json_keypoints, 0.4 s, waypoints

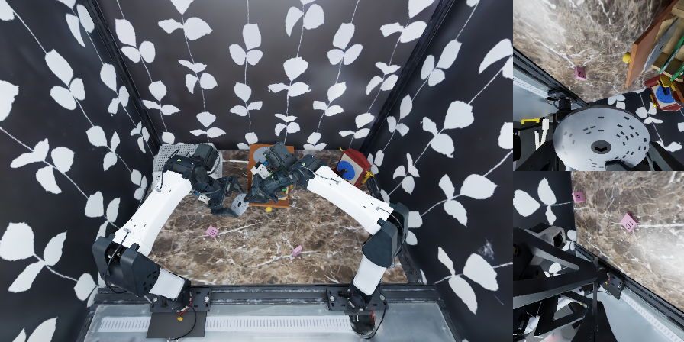R 246 78 267, -10 75 -65, 1 -65 -76, 2. L 239 109 256, 1 -65 -76, 96 -20 18, 79. Camera -122 56 856, 64 -1 -77, -1 -100 1
{"right": {"points": [257.1, -12.8, 345.5, 245.4, 84.9, 275.8, 245.7, 70.2, 258.8]}, "left": {"points": [238.3, 187.2, 347.8, 286.9, 99.7, 265.0, 191.4, 119.1, 247.7]}}

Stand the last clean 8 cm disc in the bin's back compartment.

{"right": {"points": [256.7, -13.8, 346.3, 245.0, 82.7, 275.3, 245.3, 69.6, 260.2]}, "left": {"points": [235.7, 189.9, 348.6, 290.3, 100.6, 266.5, 179.1, 124.0, 247.8]}}
